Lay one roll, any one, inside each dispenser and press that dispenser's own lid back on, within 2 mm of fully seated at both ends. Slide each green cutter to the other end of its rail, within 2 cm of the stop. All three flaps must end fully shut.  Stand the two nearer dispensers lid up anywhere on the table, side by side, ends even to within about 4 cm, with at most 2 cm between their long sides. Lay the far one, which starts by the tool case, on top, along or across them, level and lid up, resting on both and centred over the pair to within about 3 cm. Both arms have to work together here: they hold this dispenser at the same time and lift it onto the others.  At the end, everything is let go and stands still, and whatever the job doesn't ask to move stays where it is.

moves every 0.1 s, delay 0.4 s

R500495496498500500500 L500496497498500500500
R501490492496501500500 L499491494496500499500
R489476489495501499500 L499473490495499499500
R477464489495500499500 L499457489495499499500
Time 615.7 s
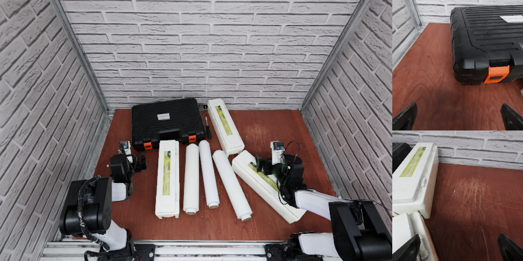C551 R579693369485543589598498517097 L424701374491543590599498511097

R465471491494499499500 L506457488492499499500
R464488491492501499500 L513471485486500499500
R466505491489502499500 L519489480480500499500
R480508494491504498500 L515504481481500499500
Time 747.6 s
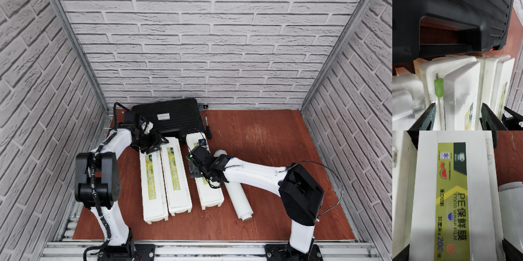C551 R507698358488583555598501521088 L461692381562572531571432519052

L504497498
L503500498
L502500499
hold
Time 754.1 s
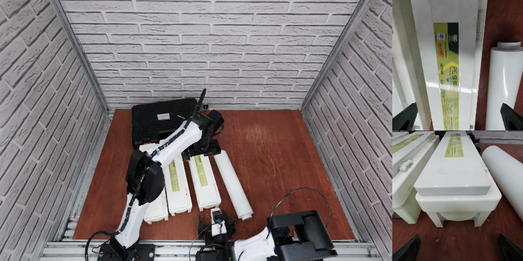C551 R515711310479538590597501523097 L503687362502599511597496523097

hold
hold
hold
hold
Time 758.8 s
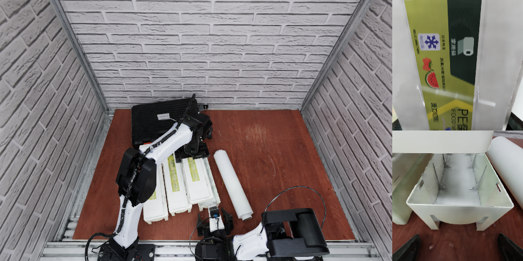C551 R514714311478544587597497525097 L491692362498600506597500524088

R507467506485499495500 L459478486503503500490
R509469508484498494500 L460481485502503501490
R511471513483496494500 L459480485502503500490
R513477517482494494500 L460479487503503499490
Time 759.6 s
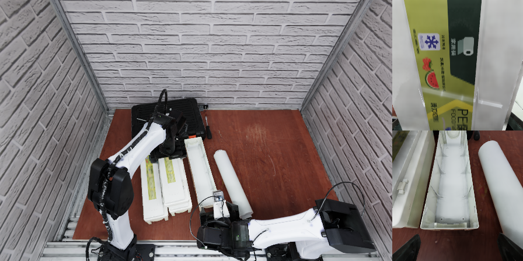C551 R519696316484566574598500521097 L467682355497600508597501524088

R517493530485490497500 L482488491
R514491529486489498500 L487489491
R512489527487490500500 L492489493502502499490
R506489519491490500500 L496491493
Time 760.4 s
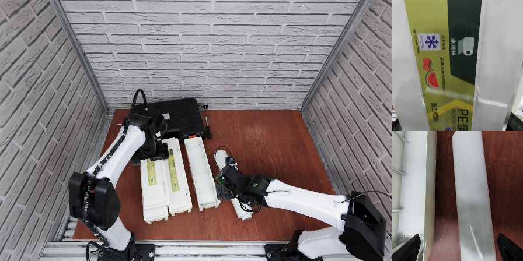C551 R535694337490588547597500522097 L454678352497600508597501524088

R501492513498495501500 L499491497
R499492510499496501500 L500492497
R499492509500497501500 L501495498
R499491509501497501500 L501498499
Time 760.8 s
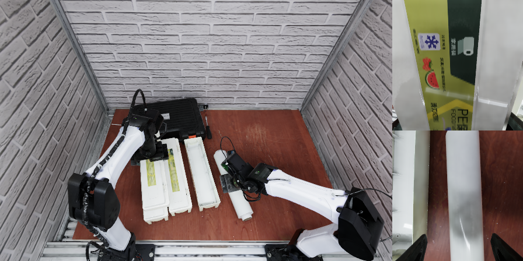C551 R538695340490592539597500526080 L453678351497600508597501523088

R500490511
R500490513502499501500
R499491512
R497491509502498501500
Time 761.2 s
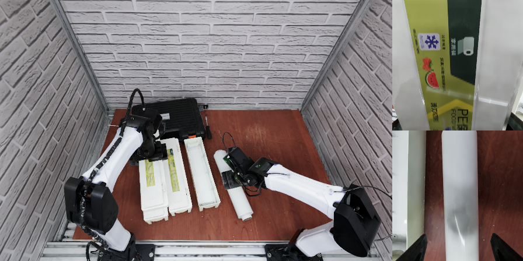C551 R539695342490593535596500527080 L453676350497599510597500523088

R497491506503498501500
R496491506503498501500
R496491506503498502500
R496491506504498502500
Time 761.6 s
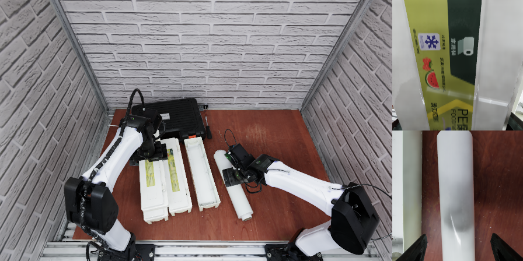C551 R540695344491594534597500526080 L453676350498600510597500523088

R496492505503498502500
R497493504503499501500
R497493504503500502500
R498495503
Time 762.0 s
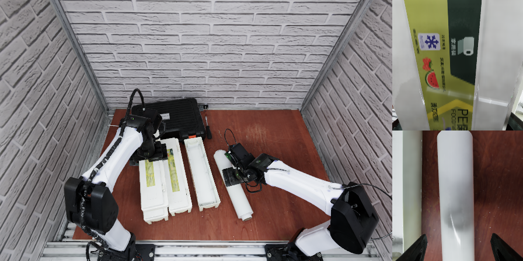C551 R540694344490594534596500527080 L453676350498600510597500523088

R499496502
R500497501
R500498501
R501499500
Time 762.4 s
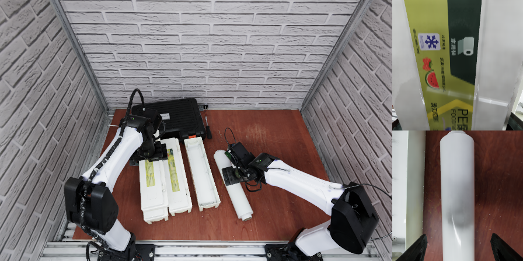C551 R539693345489593535596500528080 L453676350498600510597500523088

hold
hold
R501501499
R501502499
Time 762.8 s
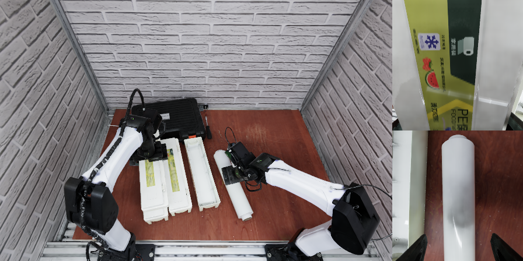C551 R539693346488592537596501528080 L453676350498600510597500523088

R501502499
R501502499
R501502499
R501508501
R500515502501500500500
R500525502
R500532501
R499533502
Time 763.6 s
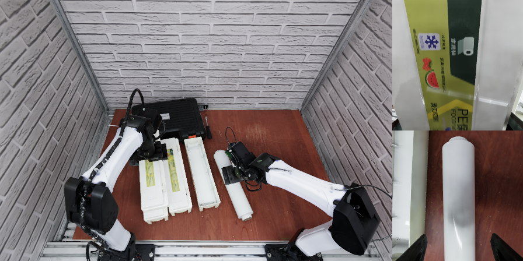C551 R539692346488592537596502528080 L453676350498600510597500523088

R498533503
R498532503
R498531503
R499527503
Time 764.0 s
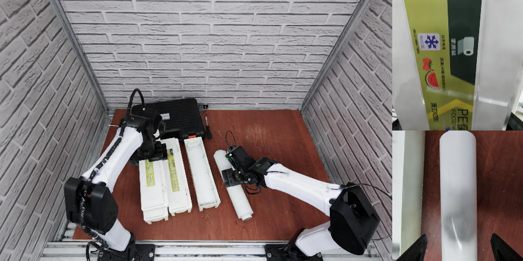C551 R539699345488592537596502528080 L453676350498599510597500523088

R500523502499500499500
R500515501
R501511500
R502509499
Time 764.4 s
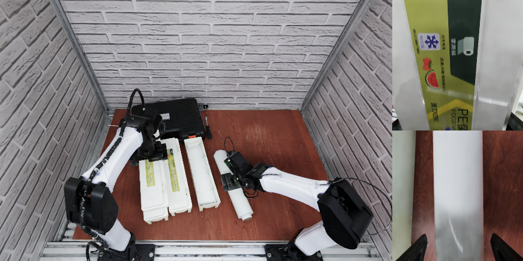C551 R539708345488592537596502528080 L453676350498599510597500523088

R502509498
R502509498
R503509498498500498500
R503509497498500498468
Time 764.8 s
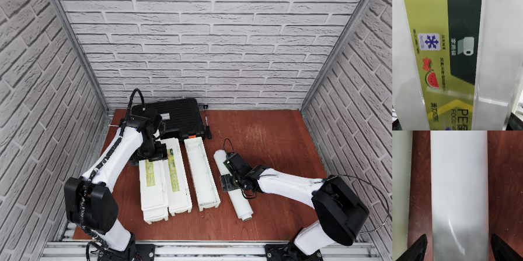C551 R539710346487592538596502528080 L453676350498599510597500523088

R503507497498500498468
R502495498499500499484
R501486497500500499485
R502468496501500499485
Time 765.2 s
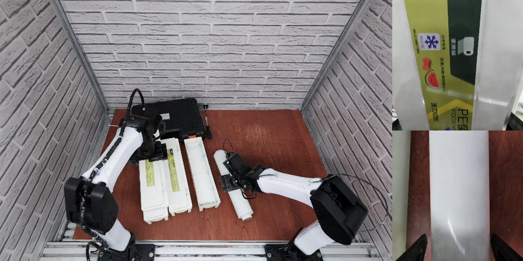C551 R539711346488592537596501528065 L453676350498599510597500523088

R503449496502500499485
R502429499505500501490
R497414505510500503490
R491424512513500506490
R485423516514501507490
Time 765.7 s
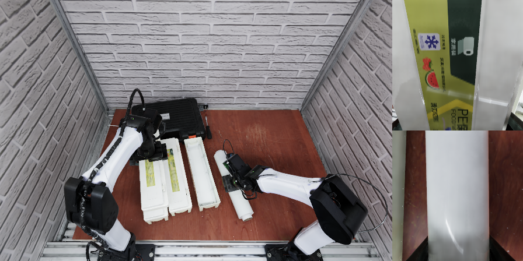C551 R541709343491594534596499528065 L453676350498599510597500523088

R482423517514502506490
R472435521512503506490
R460448528512504507490
R456466530510505506490
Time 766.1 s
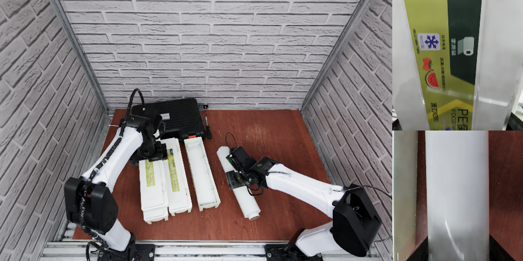C551 R541694343491593535596499528065 L453676350498599510597500523088

R455478529507506505490
R455478528507506505490
R455473530509506506490
R454472530510506507490
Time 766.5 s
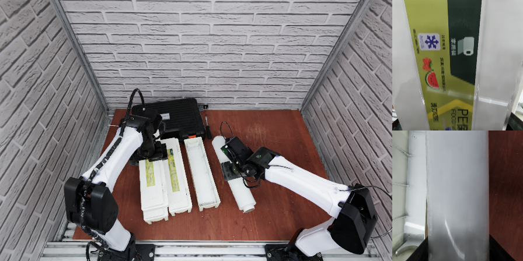C551 R532684347490592538596499528065 L453676350498599510597500523088

R457473527510505507490
R462475524509505507490
R471475519508504506490
R477477515508504506490
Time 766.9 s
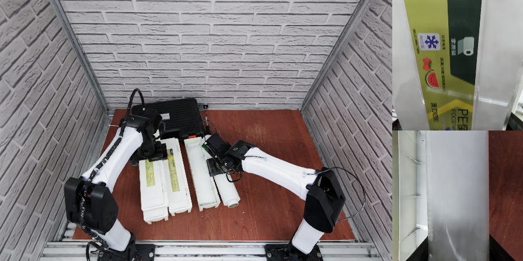C551 R520688352493593535597498525065 L453676350498599510597500523088

R480477513508503506490
R481478511508502506490
R481478512508502506490
R481476512508502506490
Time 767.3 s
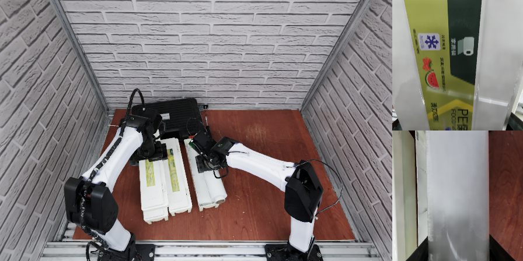C551 R512691356494594534597498523065 L453676350498599510597500523088

R481473513509502507490
R481473512509501507490
R482474511509501507490
R482475512509501507490
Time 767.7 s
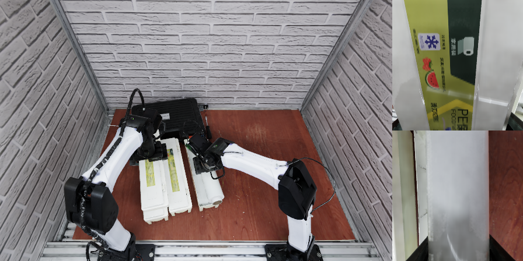C551 R510694355495594532597497523065 L453676350498599510597500523088

R482473512509501507490
R483471513509501507490
R484469514509501508490
R484468514510502508490
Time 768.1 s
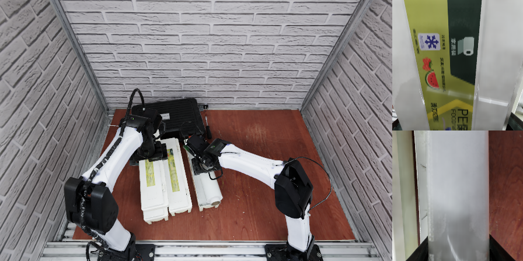C551 R509696355496595532597497523065 L453676350498599510597500523088

R485468513510502508490
R485468513510501508490
R487471512509501507490
R491476510507501505490
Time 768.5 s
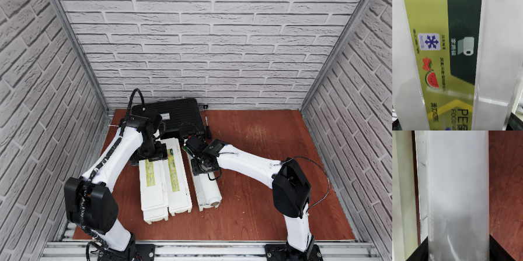C551 R508697355496595531597496523065 L453676350498599510597500523088

R496482506505501504490
R499488503503501502490
R501492501
R501492500
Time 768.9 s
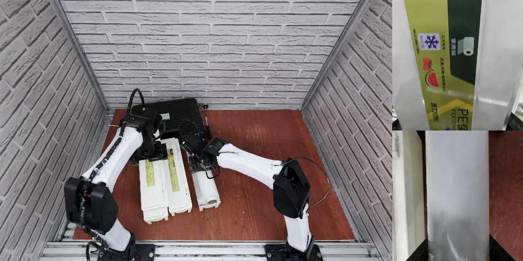C551 R505692357492593536598500522065 L453676350498599510597500523088

R501493499
R500494499
R500497499
hold
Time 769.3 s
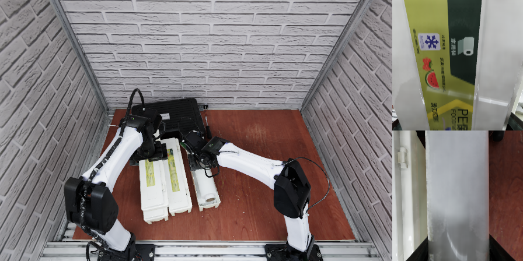C551 R505691358492592538598500521065 L453676350498599510597500523088

R500502499
R500502499
R500502500
hold
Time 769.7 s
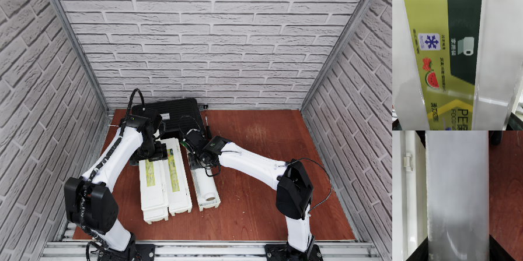C551 R505689358490591539598501521065 L453676350498599510597500523088

hold
R500502500
R500503500
R500503500
R500510501
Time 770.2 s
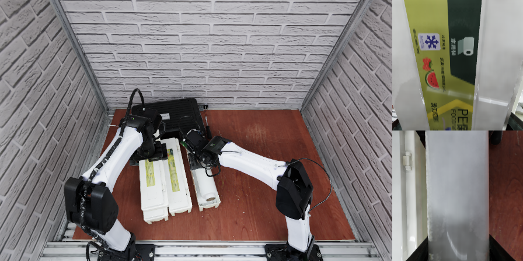C551 R505689358491592539598501521065 L453676350498599510597500523088

R500516503
R500516503
R501522502498500500490
R503527501497500499490
R504530500496500498490
R503529500496500498490
R501527500496500499490
R502529500496500499490
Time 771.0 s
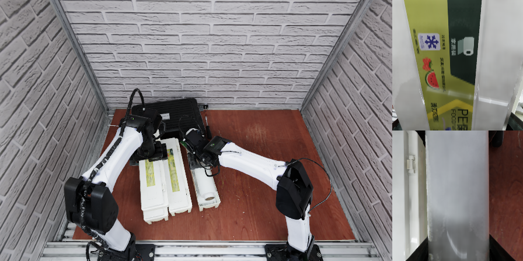C551 R504689359489591540598502521065 L453676350498599510597500523088

R503532499495500498490
R504534499495500497490
R504532499495499497490
R503529498495499498490
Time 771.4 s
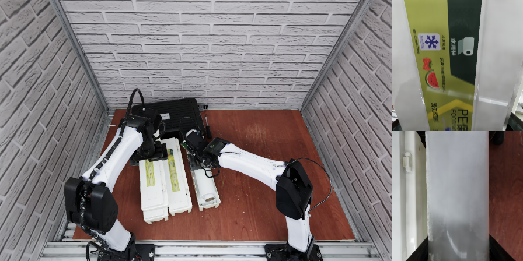C551 R504691359489591540598502521065 L453676350498599510597500523088

R503526498495499498490
R503525498495500498490
R502524498495499498490
R502524498495499498490
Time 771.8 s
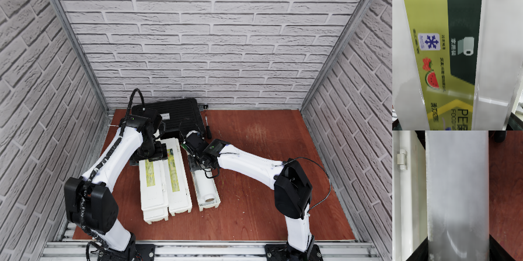C551 R504693359490591540598502521065 L453676350498599510597500523088

R503522497496499498490
R503515497497499498490
R501506498
R498498500
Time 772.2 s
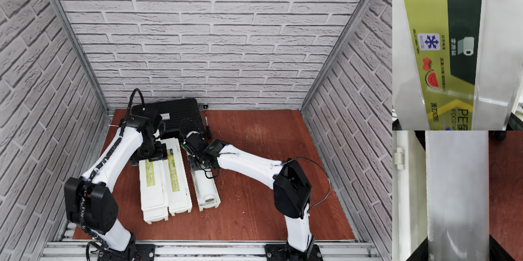C551 R504696359490592539598502521065 L453676350498599510597500523088

R498496501
R499497501
R500497501
R499497501
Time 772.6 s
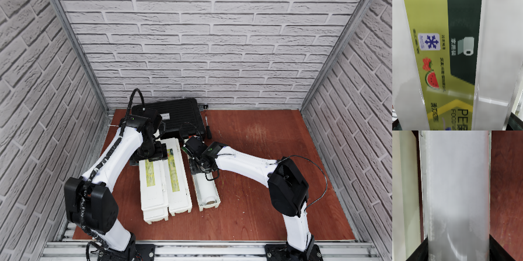C551 R505700358492593536598501521065 L453676350498599510597500523088

R499497501
R499497501
R500497501
R500497501
R500497501
R500496501
R500496500501501501490
R499500500
R499503501
R499507500
R499510500
R500511499
R502515498
R504518497
R504519496
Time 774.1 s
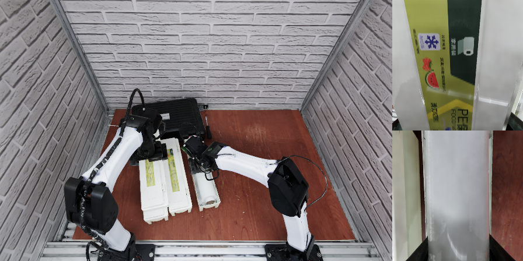C551 R504700359490593537598502522065 L453676350498599510597500523088

R504520496
R504521496
R504519496
R504517496
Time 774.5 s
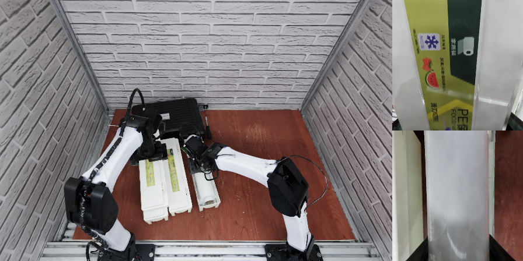C551 R504701359490592537598502522065 L453676350498599510597500523088

R503514497
R503513497
R503514496
R504513496
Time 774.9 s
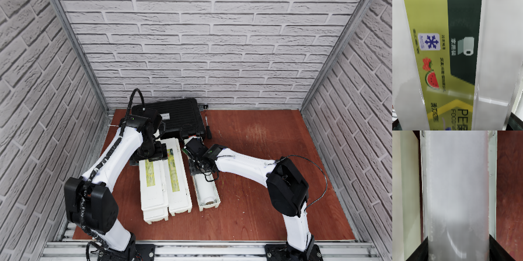C551 R505703359490592537598502522065 L453676350498599510597500523088

R503509497
R502506498
R502504498
R502504498
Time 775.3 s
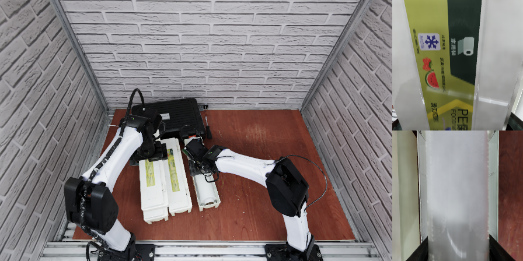C551 R505705359490592537598502521065 L453676350498599510597500523088

R502503498
R502503498
R502502498
R502502498
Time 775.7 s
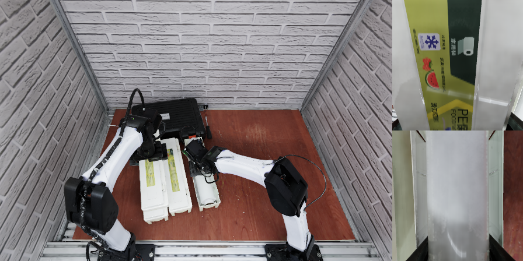C551 R505705359490592537598502520065 L453676350498599510597500523088

R502501499
R501501499
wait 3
R502501498499500499514
R502501498
R504494496497499498500
R506487494496499497492 L500500501
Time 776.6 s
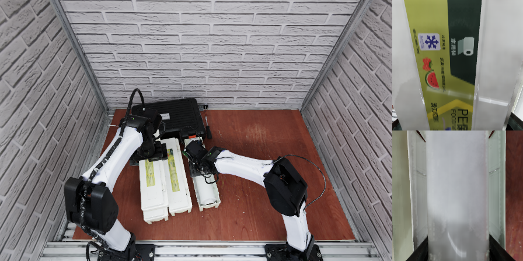C551 R505706358491592537598502520065 L453676350498599510597500523088

R506473494496499497491 L505502502
R506462494496499498495 L511504504500499500490
R506457493497499499500 L514505505
R518457492499499500500 L524509508
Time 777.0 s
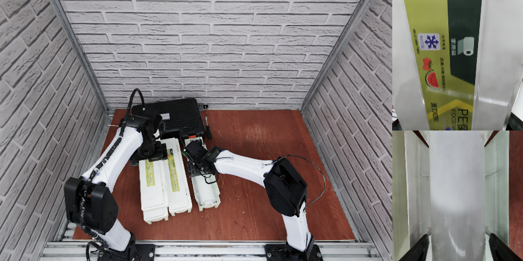C551 R505704359492592538598501520073 L453676350498599510597500523088

R531460490500499500500 L530512510
R535468491500499500500 L530513511501498499490
R543483491500499499500 L531514511501497499490
R547498490500499498500 L532514512502497499490
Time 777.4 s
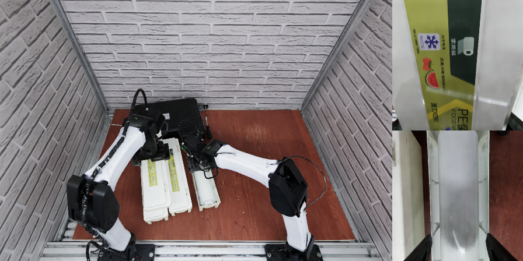C551 R505694359491592538598501520068 L457677351498600509597500522088

R549506488500498498500 L535514513
R545503490501497500500 L535514512
R542498492503497502500 L533514511501498500490
R540498492503497503500 L531513511
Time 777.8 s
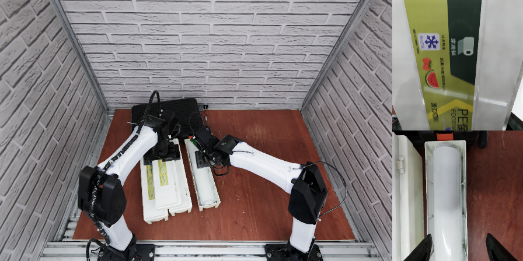C551 R516685357491591541598501519068 L467682354498600509598500522088

R526499493502496502500 L521509508
R526501493501496502530 L517508506
R528503492500496503530 L514507505
R533505488499496502516 L515507506500499501490
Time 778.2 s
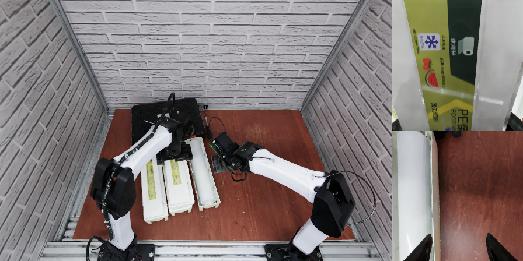C551 R532686354493590543598499518068 L479686357499600509598499521088

R526502491500496503500 L513508504
R517501492500495503500 L509507503
R513503492499495503500 L506505502
R512505491498496503500 L506504502
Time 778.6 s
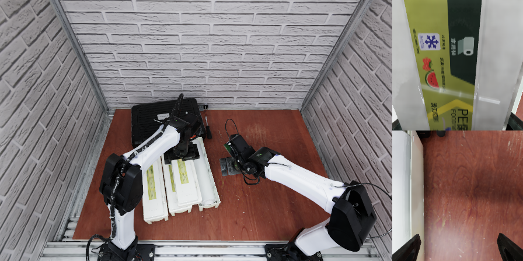C551 R544686352494589546598498517097 L485688358500599510598498522088

R512504492498496503500 L505504501
R509504492498496503500 L504505501
R504504493498496503500 L503505501
R503504493498497503500 L502504501
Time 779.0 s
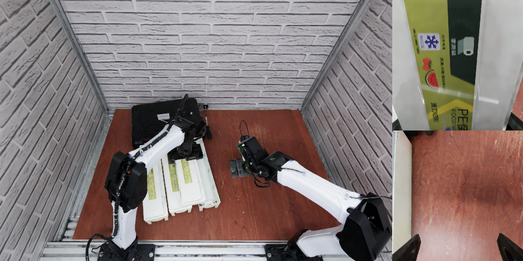C551 R550686351493588548598498518097 L487689359500600510598498522088

R503504493498497503500 L501504500
R506504493498497503500 L501503500
R506504493498498503500 L501503500
R503504494498497503500 L501503500
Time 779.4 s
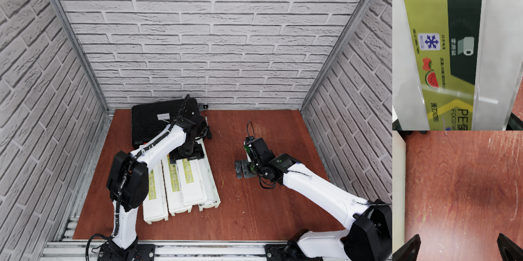C551 R553686350493587548598498518097 L488690359500600510598498522088

R499504494498497503500 L500502500
R498504495498497503500
R497504495497497503500
R497504494497497503500
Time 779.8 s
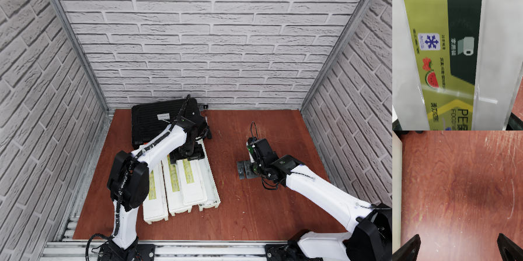C551 R556686350494587549598498517097 L488690359499600509598499522088

R498504495497497503500
R498503495498497502500
R499502496
R498501498
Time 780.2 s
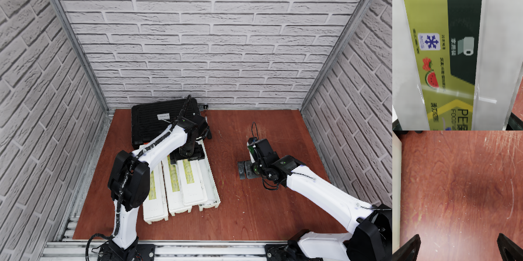C551 R556686350493587548598498518097 L488691359498600509598499522088

hold
hold
hold
hold
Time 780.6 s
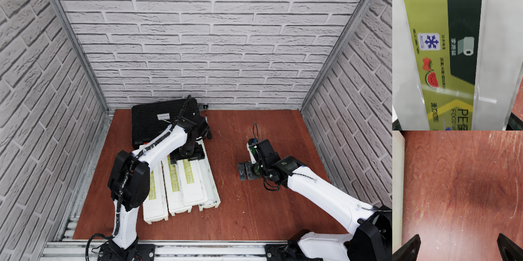C551 R556687349490588547598500520097 L488691359498600510598499522088

L507500500499500502490
L513500500498499505490
L524500502498499507490
L526502500497499508490
L522502498496499508490
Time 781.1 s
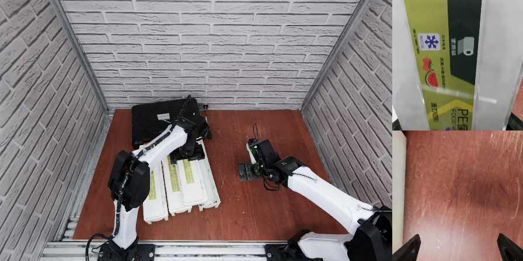C551 R556687349490588547598501521097 L489690360498600510597499522088

L509502495496498508490
L502506495496498507490
L498509495497498506490
L500511496498499504490
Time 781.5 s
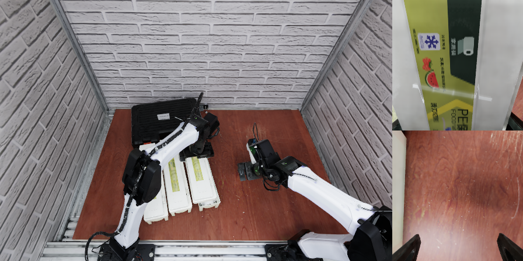C551 R556687349490588547598501521097 L500690363495599511598503521088

L501511497498500503490
L502509498
L501511499
L500511499
